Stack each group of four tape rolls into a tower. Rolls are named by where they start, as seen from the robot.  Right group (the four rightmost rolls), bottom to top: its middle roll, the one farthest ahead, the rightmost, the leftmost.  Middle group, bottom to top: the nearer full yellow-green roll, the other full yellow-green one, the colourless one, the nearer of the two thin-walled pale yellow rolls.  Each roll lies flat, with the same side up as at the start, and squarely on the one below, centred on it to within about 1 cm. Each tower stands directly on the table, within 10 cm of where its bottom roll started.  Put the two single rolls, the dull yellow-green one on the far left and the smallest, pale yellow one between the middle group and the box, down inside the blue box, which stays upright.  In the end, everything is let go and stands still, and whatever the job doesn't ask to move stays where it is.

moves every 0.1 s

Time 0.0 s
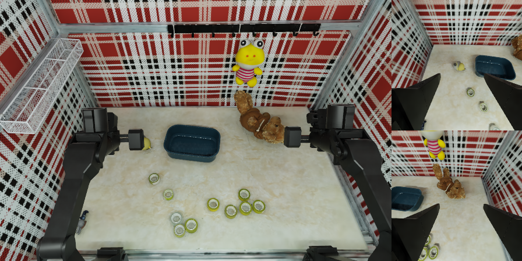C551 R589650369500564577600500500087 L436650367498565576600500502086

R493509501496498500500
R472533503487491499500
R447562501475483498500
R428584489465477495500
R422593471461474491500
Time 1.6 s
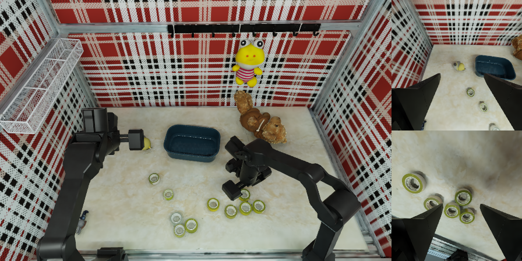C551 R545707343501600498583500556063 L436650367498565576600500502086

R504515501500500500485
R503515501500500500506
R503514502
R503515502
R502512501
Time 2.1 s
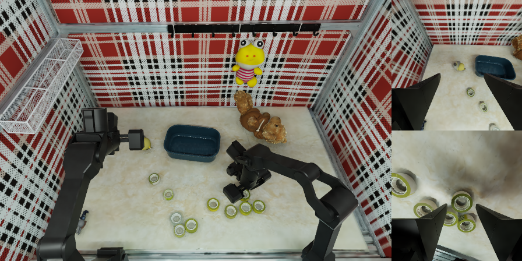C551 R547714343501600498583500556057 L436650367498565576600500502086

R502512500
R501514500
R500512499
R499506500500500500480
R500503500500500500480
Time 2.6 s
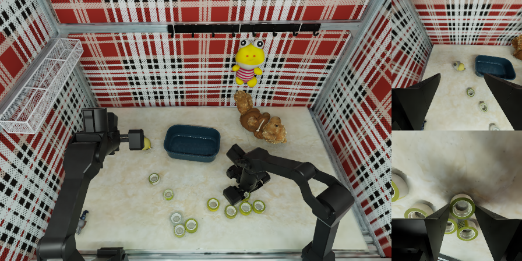C551 R547718343501600498583500556045 L436650367498565576600500502086

R500501500500500500491
R501500499500500500494
R501481500500500500494
R501462499499500500494
R500460485500491500504
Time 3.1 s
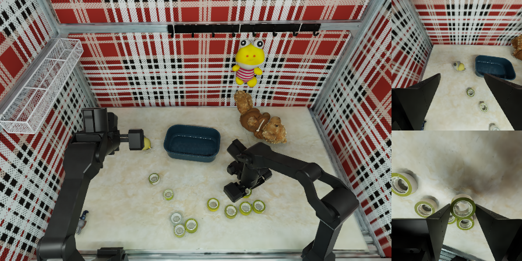C551 R547710342501600497582500557043 L436650367498565576600500502086

R501470471500483500500
R501477464500481500500
R502477463500483500500
R501486478500490500500
R500495493500496501500
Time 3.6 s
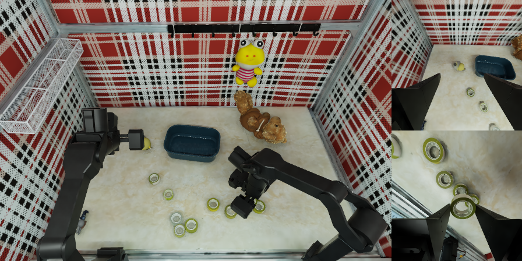C551 R548699329502600497565501576043 L436650367498565576600500502086

hold
hold
hold
hold
R499505500
R499512501
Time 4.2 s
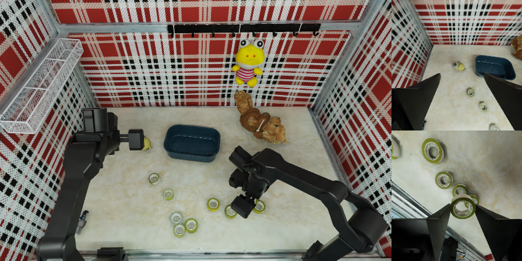C551 R548700329501600498565501576043 L436650367498565576600500502086

R498515501
R498515501
R498514501
R498514501
R498515501
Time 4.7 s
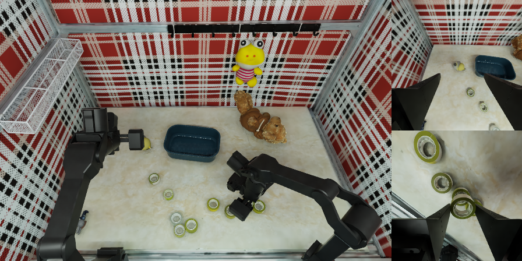C551 R547708329501600498565501576043 L436650367498565576600500502086

R498515501
R498515501
R498514501
R499509501
R500506500
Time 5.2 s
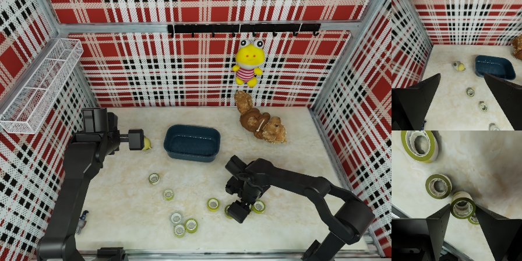C551 R547714330501600498565501576043 L436650367498565576600500502086

R500502500500500500515
R500500500500500500515
R499483500500492500512
R499467500500484500500
R509469502501481500500
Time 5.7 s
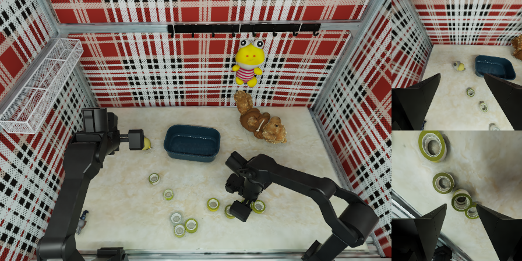C551 R547706330501600498554502584059 L436650367498565576600500502086

R520480503501483500500
R515492502500491500500
R505497500499496500500
hold
hold
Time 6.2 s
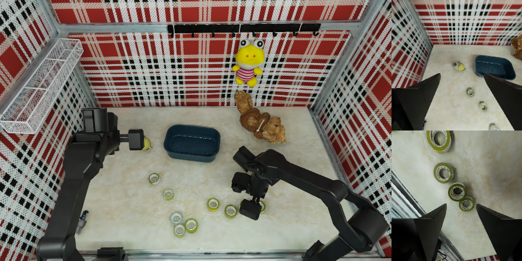C551 R551703330501600497544502590059 L436650367498565576600500502086

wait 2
R509509502
R526525504
R532531503
R518518501
R504504500
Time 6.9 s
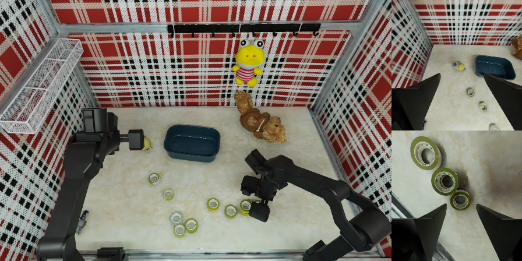C551 R560711332500600498543502590059 L436650367498565576600500502086

hold
hold
hold
hold
R500506500
R500512501
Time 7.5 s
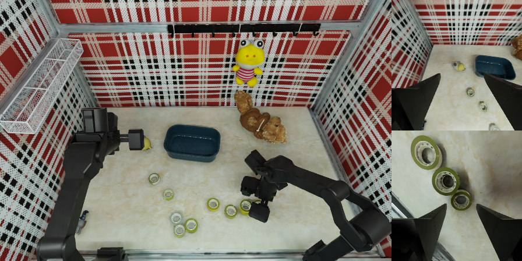C551 R560712332500600498543502590059 L436650367498565576600500502086

R500515501
R500516500
R501514500
R501509499500500499480
R500505499500500499480
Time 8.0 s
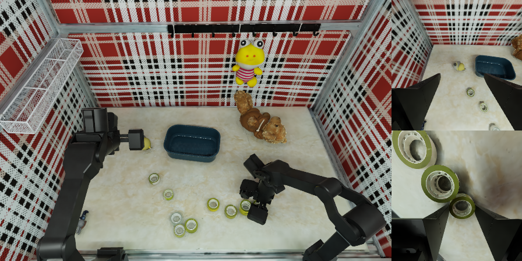C551 R560718332500600498543502590046 L436650367498565576600500502086

R500502500500500499491
R501501499500500500494
R502491499500500500494
R502480499500500500494
R501469501500500500504
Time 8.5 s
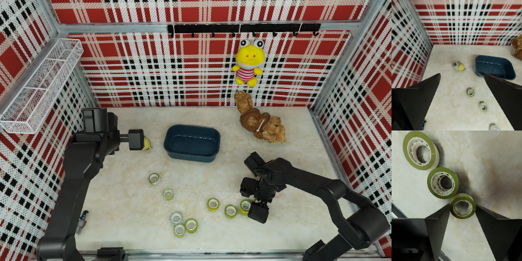C551 R560713332500600498544502590045 L436650367498565576600500502086

R501465500
R488470498
R475477495
R468480494
R469480494
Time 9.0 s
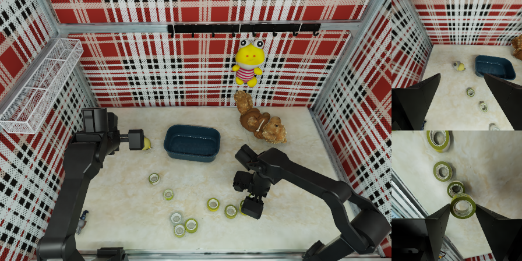C551 R551700331501600498543501590045 L436650367498565576600500502086

R482488496
R495497498
R501501500
hold
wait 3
R499506500
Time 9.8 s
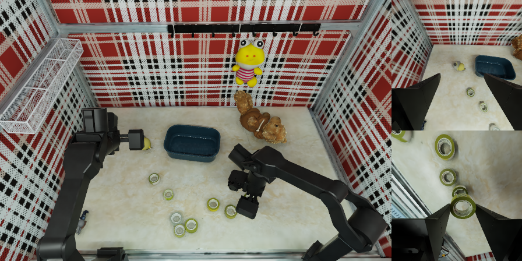C551 R548698330501600498544502590045 L436650367498565576600500502086

R499512501
R498516500
R498515500
R498515500
R498515500
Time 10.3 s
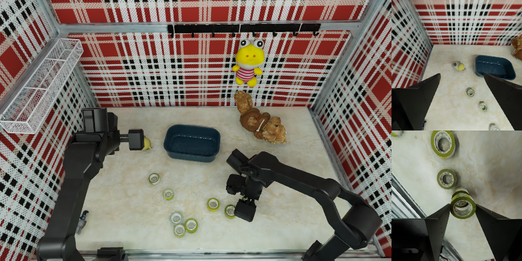C551 R547705330501600498543502590045 L436650367498565576600500502086

R498515500
R498511500
R499506499
R500504499
R500502500500500500515
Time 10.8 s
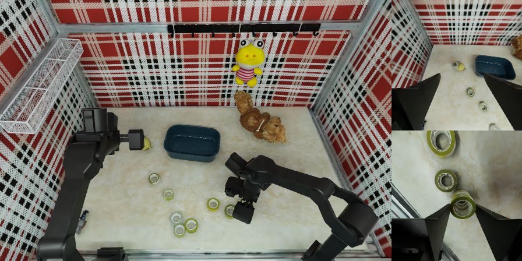C551 R547709330501600498543501590047 L436650367498565576600500502086

R501501499500500500515
R500487500500496500511
R500472500500491500500
R490472499500493500500
R481480496
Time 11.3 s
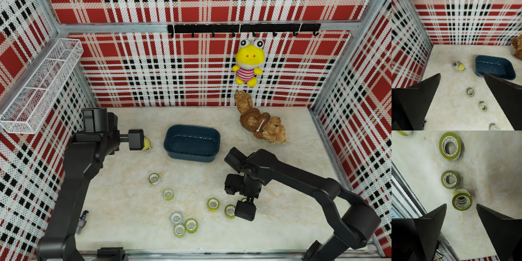C551 R545701330501600498535502594059 L436650367498565576600500502086

R485491497
R495497499
hold
hold
hold
R490512499
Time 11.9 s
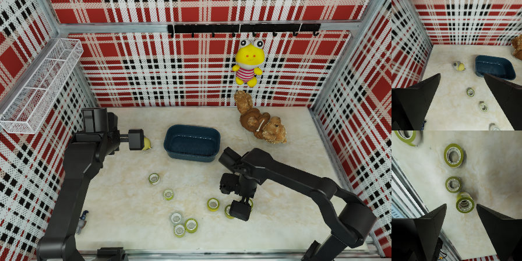C551 R541700329501600498536502593059 L436650367498565576600500502086

R473535495
R469542493
R482523496
R496505499
hold
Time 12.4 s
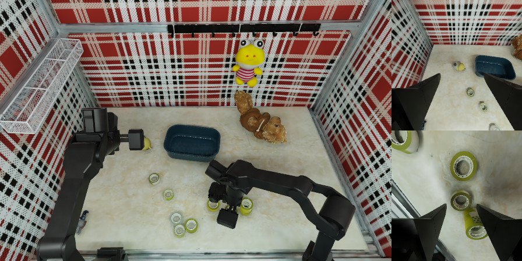C551 R533711327502600497536502593059 L436650367498565576600500502086

hold
hold
R500506500
R500512500
R501515500
R501516500
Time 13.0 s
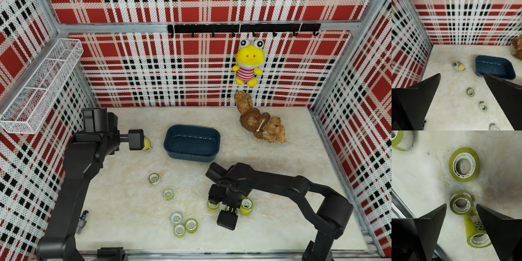C551 R533716327502600498536502593059 L436650367498565576600500502086

R501512500
R501507500500500500480
R500504499500500500480
R501502500500500500491
R500500500500500500494
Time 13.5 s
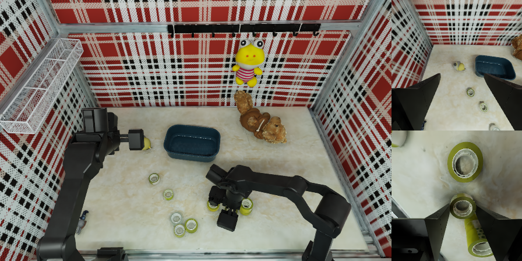C551 R533718327501600498537502593045 L436650367498565576600500502086

R501487499500499500494
R500472499500499500494
R500458501500508500504
R500452501500517500500
R515459503501514500500
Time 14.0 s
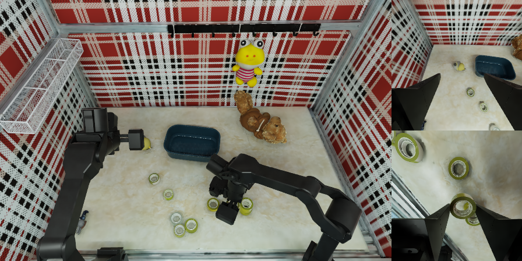C551 R534702327501600498548501588045 L436650367498565576600500502086

R531471504500507500500
R539476506
R539476505
R523485503
R507495500
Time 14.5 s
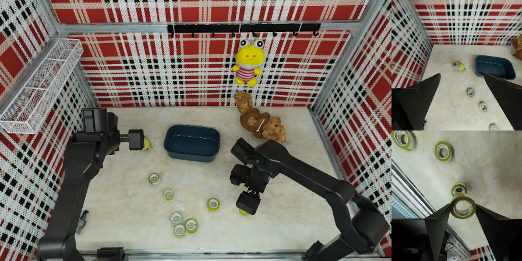C551 R549691330501600497551502586045 L436650367498565576600500502086

hold
hold
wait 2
R499505501
R498512500
R497515500
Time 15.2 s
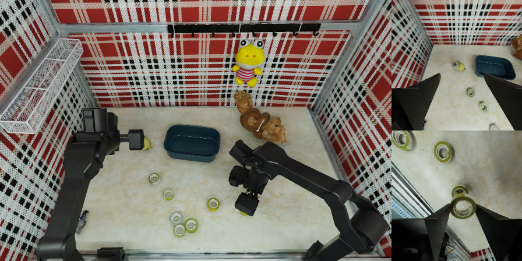C551 R548694330501600498551502586045 L436650367498565576600500502086

R497515500
R498512501
R498512500
R497513500
R497515500
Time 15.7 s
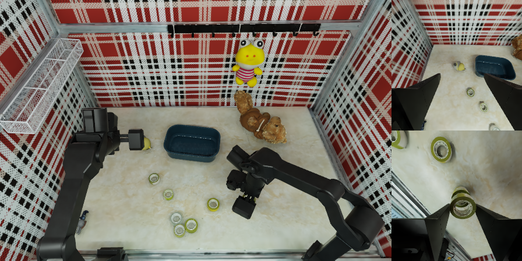C551 R547700330501600498551502586045 L436650367498565576600500502086

R497515501
R498512500
R499508500
R500505500
R500502500500500499515
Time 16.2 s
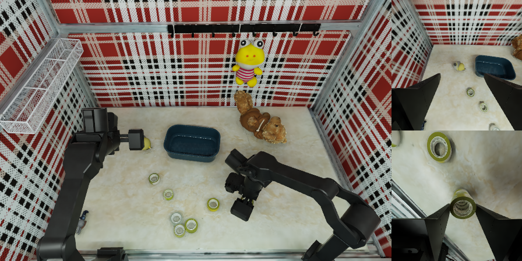C551 R546705330501600498551501586048 L436650367498565576600500502086

R500500499500500499515
R500483500500500500510
R500465500
R518461509505506503527
R536467516510512505527
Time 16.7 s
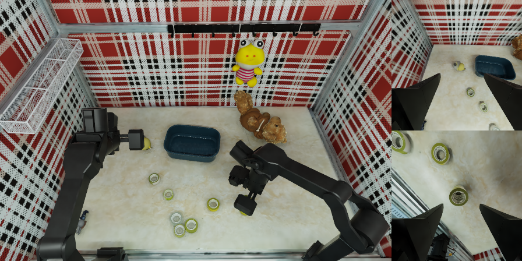C551 R550693332498600502556500583080 L436650367498565576600500502086

R544470520512515507514
R544469521513514507500
R544469521513514507500
R544469521513514507500
R544469520512514507500
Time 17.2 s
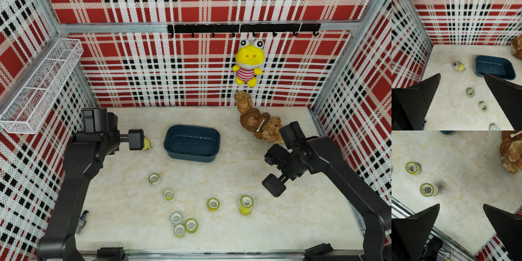C551 R572678343490596525576491565086 L436650367498565576600500502086

R544469520512514507500
R544469521513515507500
R544469521513515507500
R526481513508508504500
R508494504
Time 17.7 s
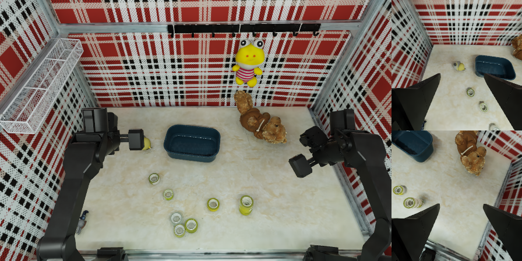C551 R590666352487589544588490546086 L436650367498565576600500502086

R498501500
hold
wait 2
L504503501499502501500
L516510505495507502500
L533521508490514505500
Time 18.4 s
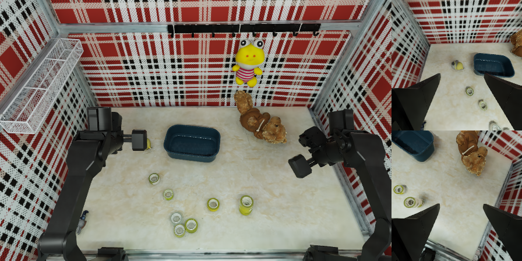C551 R589666352487589544588490546086 L441652368502568573600502496086

L550531509486522508500
L564540506483528510500
L575547499480532512500
L582552488479536515500
L584555477480539516500
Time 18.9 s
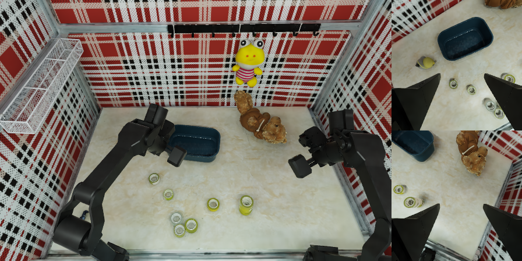C551 R589666352487589544588490546086 L476675367517589541581511443086

L582557465481540517500
L575554457482539517500
L564551451484536517500
L551545451486533515500
L539537454489528513500
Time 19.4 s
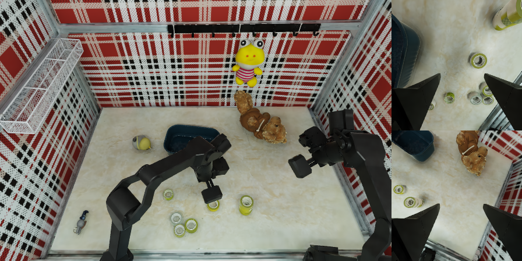C551 R589666352487589544588490546086 L509700345505600505528504404086

L526528464492521510500
L515517478496512506500
L506507492498505502500
hold
hold
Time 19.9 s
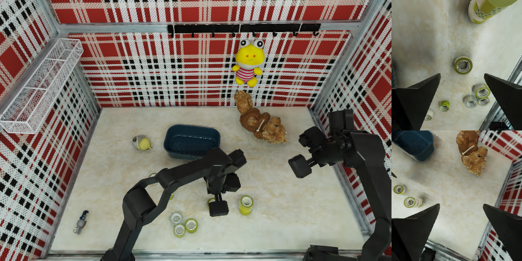C551 R589666352487589544588490546086 L514706337498600499512499401086

hold
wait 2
L501505499500500500473
L502511498500500500473
L502515497500500500487
L502516497500500500508
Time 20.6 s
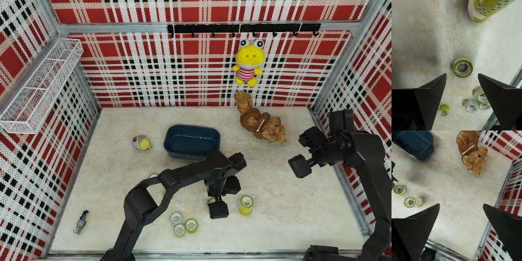C551 R589666352487589544588490546086 L515710337498600499512499401061

L502515498
L502514498
L501514499
L500515499
L500512499
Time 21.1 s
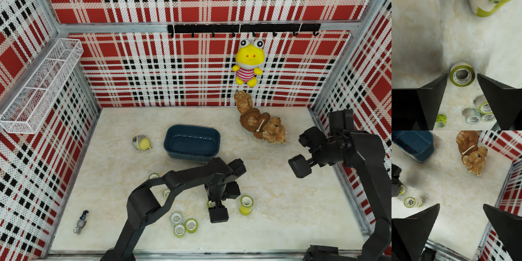C551 R589666352487589544588490546086 L515717336498600499512499401059

L500507500500500500480
L499503500500500500480
L500501500500500500491
L499501499500499500494
L499490500500499500494
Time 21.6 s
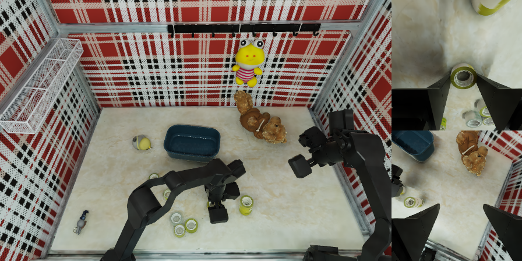C551 R589666352487589544588490546086 L515718336499600499512500401045

L500479500500500500494
L492476493500508500504
L483479485500517500500
L487489489500513500500
L495496496500504500500
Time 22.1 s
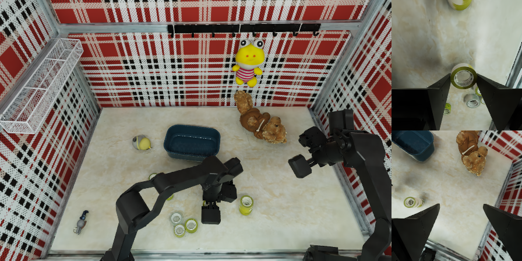C551 R589666352487589544588490546086 L511709332498600499497499400045

hold
hold
hold
hold
L497499496500503500500
L487496488500510500500
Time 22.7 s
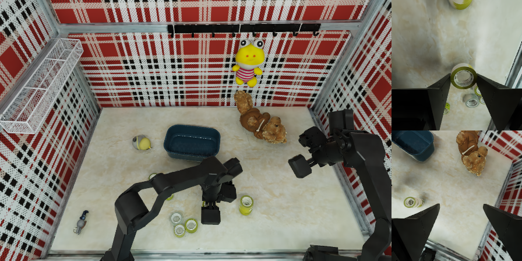C551 R589666352487589544588490546086 L510709331498600499496499400045

L476493478500519500500
L467492471500525500500
L465495469500526500500
L468498473500523500500
L479500482500515500500
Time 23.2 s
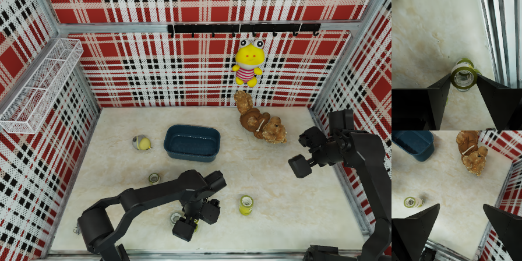C551 R589666352487589544588490546086 L496706318498600499458498409045

L491500493500507500500
L499500499
hold
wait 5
L501505500
L502511499
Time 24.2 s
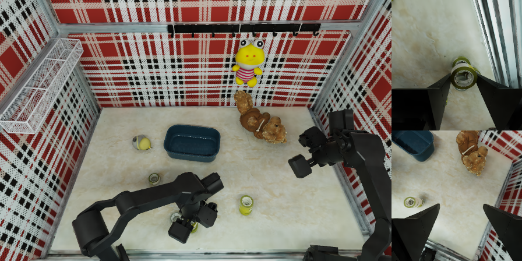C551 R589666352487589544588490546086 L495707317499600499455498411045

L503515499
L503514499
L502512499
L502509499
L501507500
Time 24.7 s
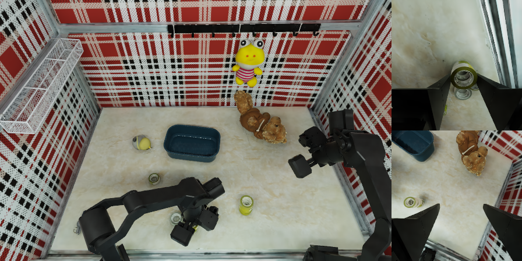C551 R589666352487589544588490546086 L496712317499600499455498411045

L500505500
L499502499500500500515
L500500499500500500515
L500484499500508500511
L500467500500516500500
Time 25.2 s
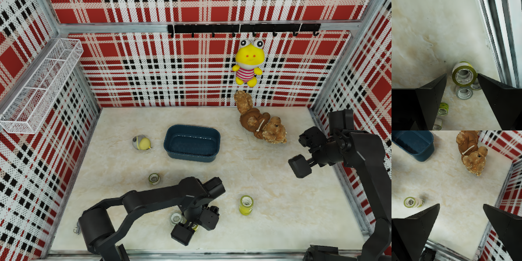C551 R589666352487589544588490546086 L497709317499600499450499414060

L499475500500512501500
L499492500500505501500
hold
hold
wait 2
L496501502500501500500
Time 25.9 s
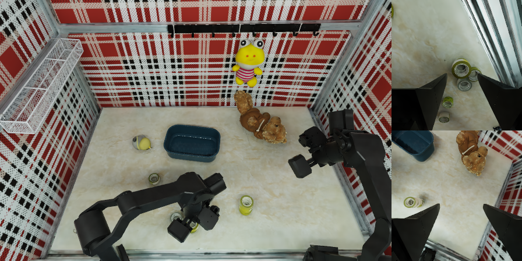C551 R589666352487589544588490546086 L496705317498600498443498418060

L487504508500505500500
L475509513500510500500
L470511515500512500500
L471510512500511500500
L480506507500508500500
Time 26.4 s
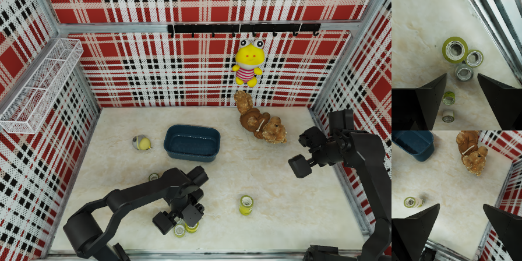C551 R589666352487589544588490546086 L485709322498600498430497429060

L491503503500504500500
L498500501
hold
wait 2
L498506500
L496511500
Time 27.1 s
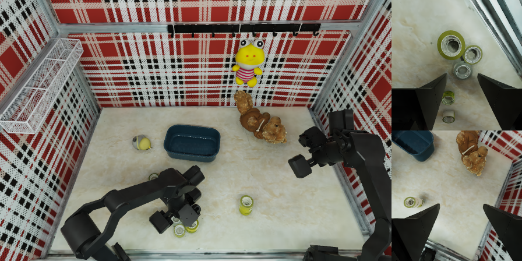C551 R589666352487589544588490546086 L483711323499600498429498430060

L495515500
L496513500
L497513500
L499514500
L500512500
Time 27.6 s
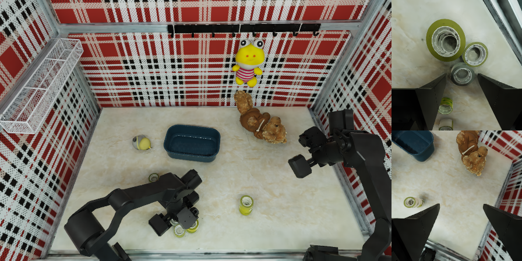C551 R589666352487589544588490546086 L482717323499600498429498430060

L500507500500500500477
L499504499499500500477
L500501500500500500490
L499500499500500500494
L499478499500500500494
